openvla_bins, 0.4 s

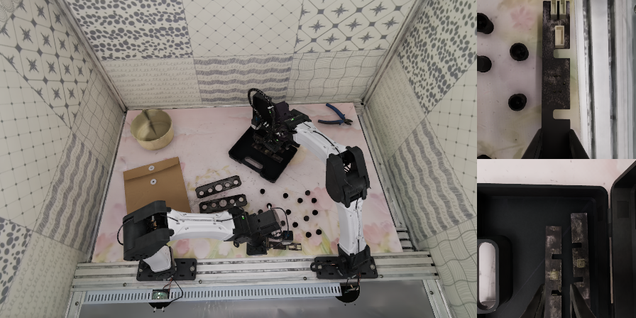R 120 -67 1074, -29 17 94, 60 -74 32, 24. L 89 291 900, 38 49 78, -4 85 -52, 24. Camera 977, -2 -51 -86

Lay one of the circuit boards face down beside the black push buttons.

125 129 138 133 124 131 51 133 130 136 130 131 127 36
